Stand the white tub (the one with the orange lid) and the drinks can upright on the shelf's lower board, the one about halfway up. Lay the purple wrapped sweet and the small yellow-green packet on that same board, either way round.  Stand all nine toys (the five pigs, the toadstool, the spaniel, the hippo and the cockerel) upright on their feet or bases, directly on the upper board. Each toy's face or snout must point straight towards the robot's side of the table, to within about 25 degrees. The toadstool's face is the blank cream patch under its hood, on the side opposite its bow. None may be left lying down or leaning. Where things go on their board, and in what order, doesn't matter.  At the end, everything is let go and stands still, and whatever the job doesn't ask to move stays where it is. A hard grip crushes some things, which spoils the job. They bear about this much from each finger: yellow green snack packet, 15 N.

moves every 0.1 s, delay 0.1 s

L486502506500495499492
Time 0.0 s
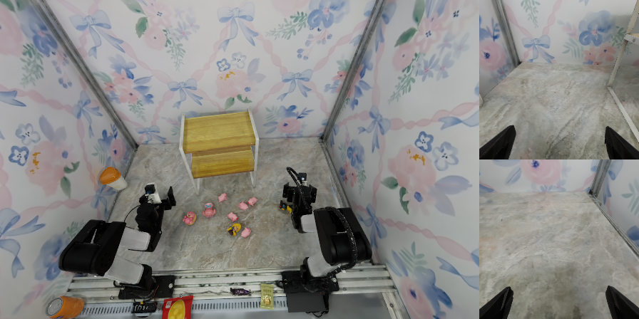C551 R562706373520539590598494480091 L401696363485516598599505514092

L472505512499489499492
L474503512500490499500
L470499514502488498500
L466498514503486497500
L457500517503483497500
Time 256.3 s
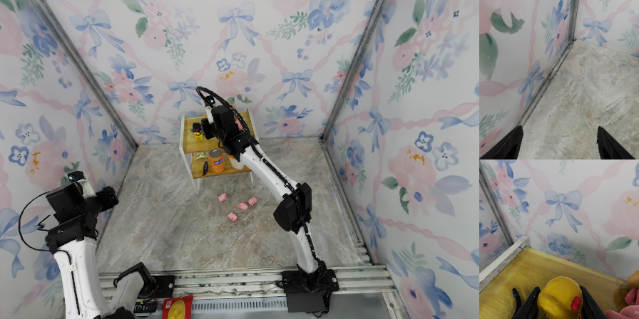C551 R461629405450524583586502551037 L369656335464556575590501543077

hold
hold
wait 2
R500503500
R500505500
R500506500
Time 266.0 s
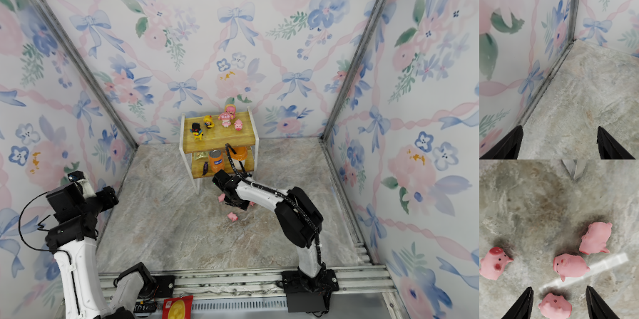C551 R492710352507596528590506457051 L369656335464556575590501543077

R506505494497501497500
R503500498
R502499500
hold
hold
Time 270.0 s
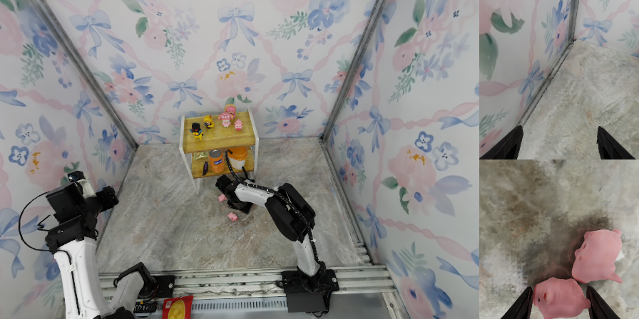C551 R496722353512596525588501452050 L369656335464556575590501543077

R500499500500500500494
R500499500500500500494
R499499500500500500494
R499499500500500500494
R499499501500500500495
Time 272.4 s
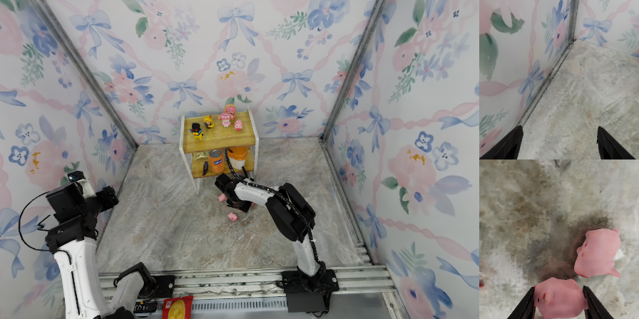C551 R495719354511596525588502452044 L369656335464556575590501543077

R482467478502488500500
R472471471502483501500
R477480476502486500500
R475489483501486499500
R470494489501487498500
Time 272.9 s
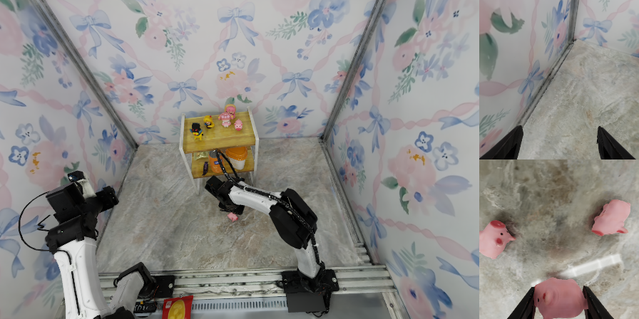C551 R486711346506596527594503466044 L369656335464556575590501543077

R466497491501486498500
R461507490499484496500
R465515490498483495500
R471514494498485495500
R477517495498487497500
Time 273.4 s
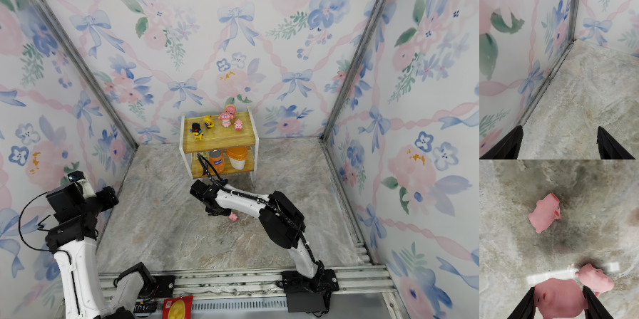C551 R471710344501596529599504484044 L369656335464556575590501543077

R482517497498489498500
R485518497499490499500
R485516498499491500500
R488514499500494500500
R491514499500496500500
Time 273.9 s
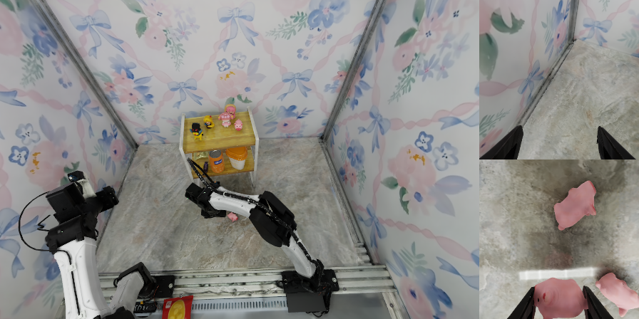C551 R465715344500596527600501496044 L369656335464556575590501543077

R493513499
R494513498
R496515498
R497516497
R499516496
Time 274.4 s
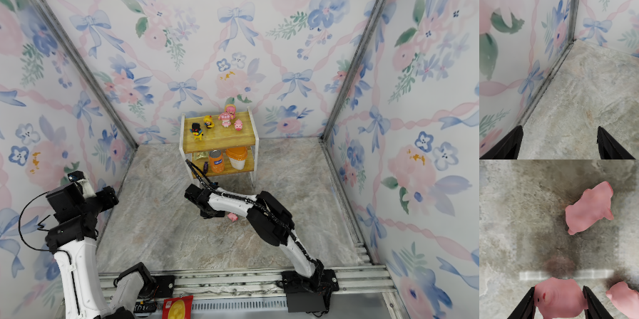C551 R463718345498596528600503498044 L369656335464556575590501543077

R501515495
R502513494
R502512494
R503512494
R502511494
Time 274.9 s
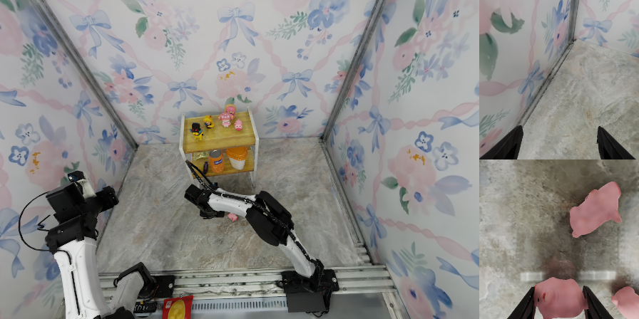C551 R463719345498596528600503498044 L369656335464556575590501543077

R501507496
R499502498
hold
hold
R499500499500500501521
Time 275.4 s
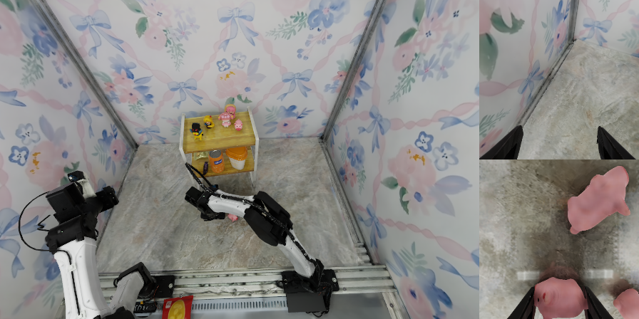C551 R464722344499596527600501498044 L369656335464556575590501543077

R500500499500500501521
R500499500500500500512
R500498501
R500497501
R500497501
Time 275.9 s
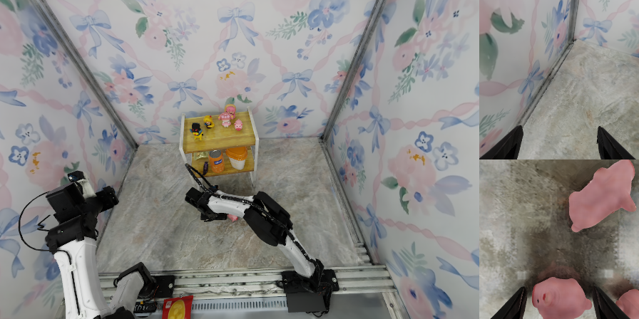C551 R464722343499596527600501499064 L369656335464556575590501543077

R500497501
R500497501
R500497501
R500497501
R500497501
R499497502
R499497502
R499498502
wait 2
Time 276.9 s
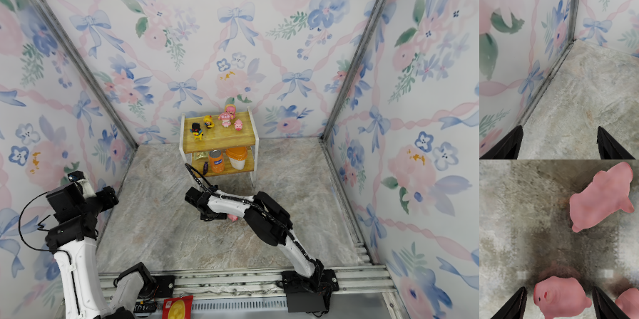C551 R463722343499596527600501499064 L369656335464556575590501543077

R500489498 L508505505500505500495
R499479495 L517510511500511499495
R505467493 L527516516500517499492
R511457492500499501500 L534520518501522499492
R513460493 L528515515501519500492
R523463495499498502500 L526511513502518500492
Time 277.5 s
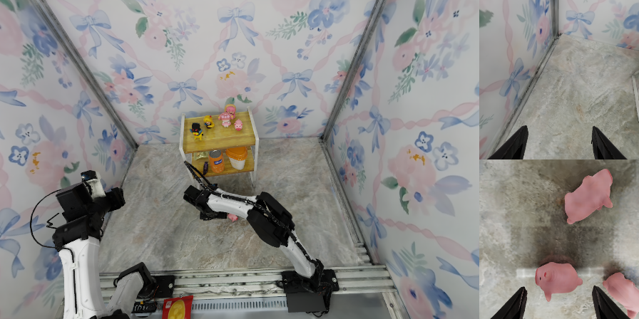C551 R465715342500596527600500499064 L376662339477558578596499529065

R532471495497496502500 L526507513503518500492
R541476494495495501500 L529511513503519500493
R548481492494494501500 L531514512502520500500
R547484491494493502500 L530514510502520500500
R546487488495492503500 L530512510503519500500
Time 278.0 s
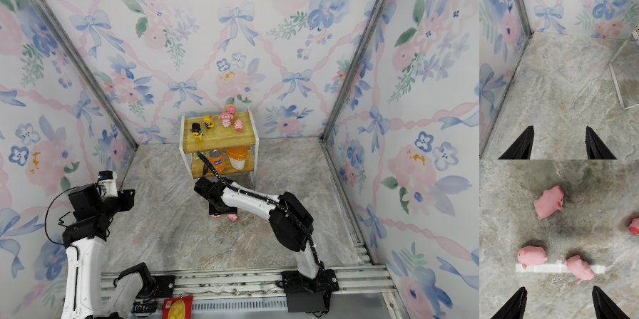C551 R477703341497597524600503503064 L386667343494557582600498508054

R531491490496493503500 L522509508503515500500
R530491492498494504500 L523509507502515499500
R531490494499495506500 L524510506502516499500
R539488493499495506500 L529513506502518499500
R528488497500496506500 L524511504502515499500
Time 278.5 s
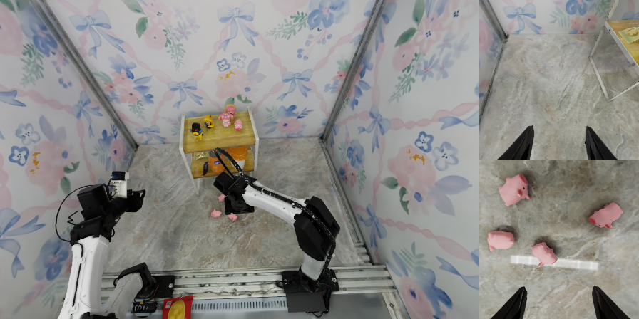C551 R493699339493598521600505508064 L394671346510556582599497490054

R527486499502497507500 L524511504502516499500
R530488498503498507500 L524510503502516499500
R537487496503498507500 L529513503502519499500
R527487499504499507500 L524511501502515499500
R524486500506499507500 L524510501502516499500
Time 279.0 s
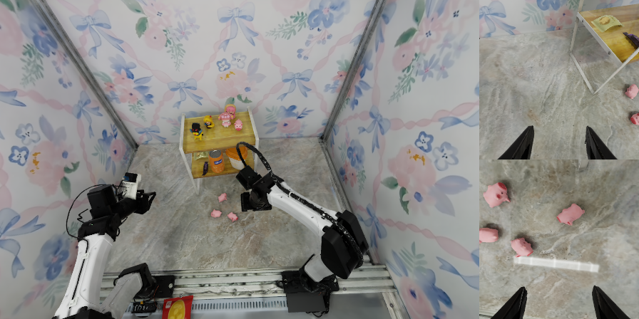C551 R507692340487596524599511508064 L402676347525556579596496473054

R527488499506499506500 L524510500502517499500
R534486499508501507500 L528513500502519498500
R526487501507501506500 L523511499502515498500
R524486501509501505500 L523510497502516498500
R526487501509501504500 L524509497503517498500
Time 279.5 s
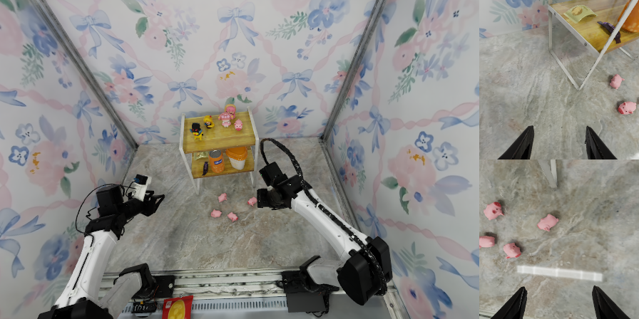C551 R520685341483592534598517505064 L410680348538555574590495457054

R533486500511502504500 L527512497503519498500
R525488502509502504500 L523511496502516498500
R524487501510501502500 L522510496502516498500
R526488502510501501500 L523509496503517497500
R533487502512503501500 L526513496502519497500
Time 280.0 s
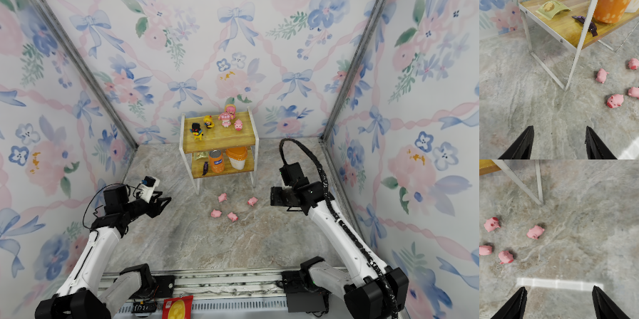C551 R533678341483587546598519501064 L417684348551554567581495442054

R525489502510502501500 L521511495501515497500
R524488502510501499500 L521510495502516497500
R526488503510501497500 L522510495503517497500
R533485502511503496500 L525513494503519497500
R525488502510502497500 L521511493502516497500
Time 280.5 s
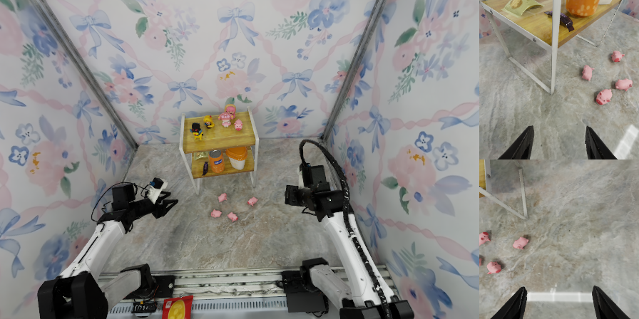C551 R547672342489582557598517495064 L424688348563552558570494429054

R524488501509501495500 L521510493503516496500
R527487501509502494500 L523511494503517496500
R534484501510503493500 L526515494502520496500
R525486502509502494500 L521511493502516496500
R524483501509501493500 L522511494503517496500
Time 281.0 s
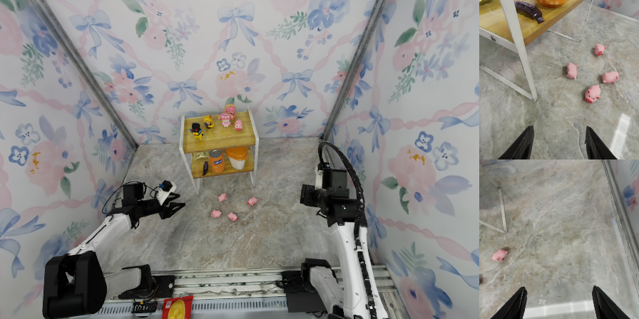C551 R561667340502577564599509486064 L431694348573551545556493417054

R526480501509501491500 L526511495505520496500
R526479502509502492500 L526513495504519496500
R515481504508500494500 L529515496505521495500
R503485507507497497500 L531515497507523495500
R499489507506497498500 L527511498507519495500
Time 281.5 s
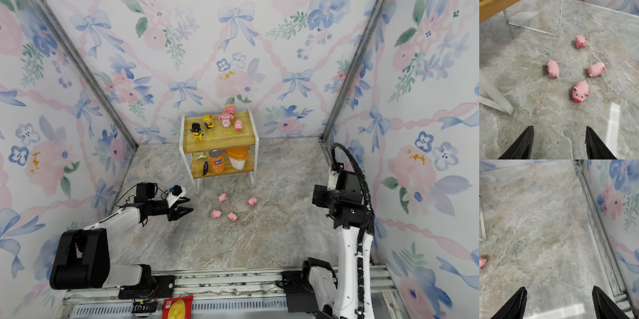C551 R571664339512574566598501481064 L440703346582549529537493407054

R499490507506497499500 L526513496506519495500
R499490507506498500500 L524512495507518494500
R499490507506498500500 L525514495505518494500
R498490507506498500500 L520511494504514495500
R499492505505499500500 L516507495503512495500
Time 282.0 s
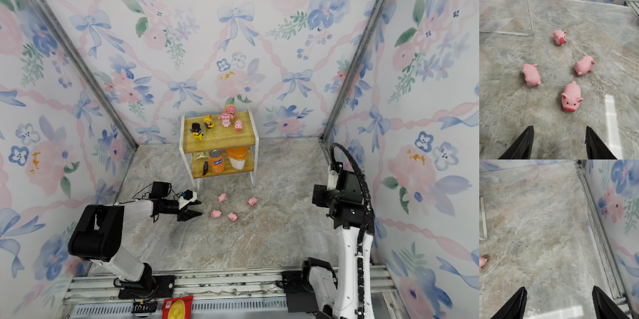C551 R571663339511572568599501483064 L449711346587547514517497401054

R500494504504499500500 L514504495503510495500
R500497502 L513506495502509495500
L512506493501508495500
L511505493500507495500
R501502499 L510503494500507495500
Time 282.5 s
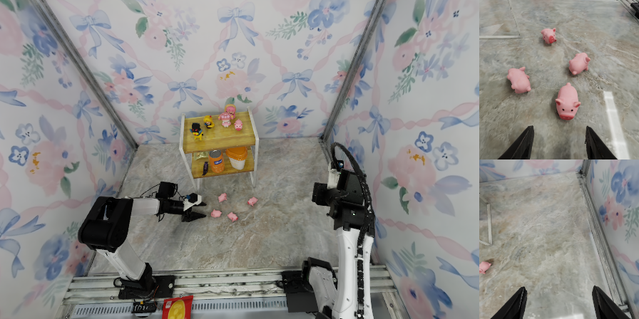C551 R570661341510569571599502484064 L453715345589546507508501400054

R501502499 L510503495499507496500
R500502499 L510503495499507496500
L508502494498506496500
L506501492497504496500
R500502499 L504500492497503496500
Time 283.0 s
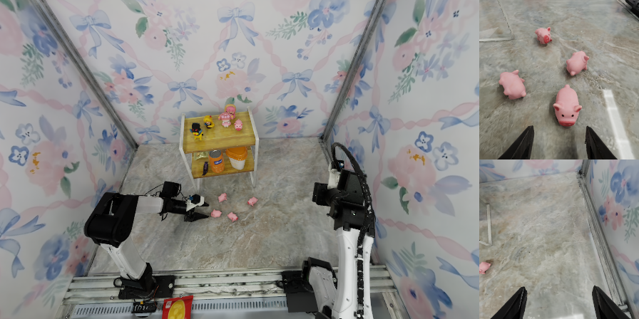C551 R570661341510569572599502484064 L456717346589545504503503400054

R500502499 L504499493497503496500
R500502499 L503499492496503496500
R500502500 L503499491496503496500
R500502499 L503500492496503497500
R500502499 L502500494497502498500
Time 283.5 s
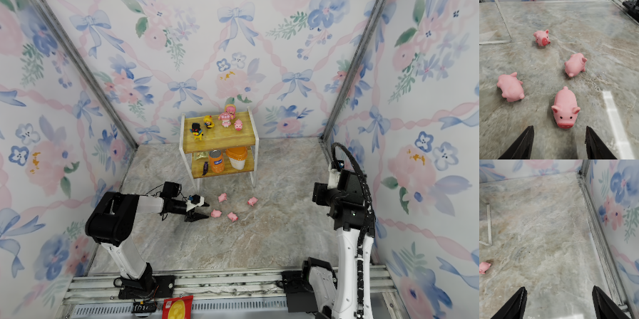C551 R570661341510569572599502484064 L456717345590543503501503400054

R500502499 L501500496
R500502499
R500502499
R501502499
R500502499
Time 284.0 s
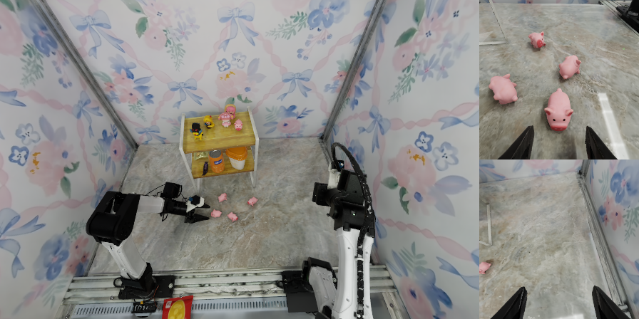C551 R570661341510569572599502484064 L457717344591541500500501400054

hold
R500502500 L506503501
R501502500 L513506501
R501502500 L512507501
L511508502
L508509503500497502500
